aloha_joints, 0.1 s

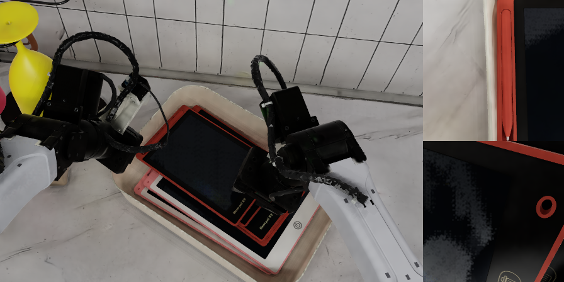R joints 26 153 151 -72 -17 46, 483 -6 52, 9 38 -92, -27 -88 -39, 43. L joints -7 126 100 -31 12 17, 542 208 76, 50 -29 -82, -48 -88 1, 3. Camera 160 24 766, 50 6 -86, 13 -99 1
[-0.114, 2.196, 1.743, -0.542, 0.214, 0.304, 0.03, 0.457, 2.679, 2.631, -1.251, -0.295, 0.805, 0.47]

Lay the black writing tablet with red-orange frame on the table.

[-0.114, 2.196, 1.743, -0.542, 0.214, 0.304, 0.00, 0.481, 2.578, 2.446, -1.084, -0.267, 0.754, 0.48]
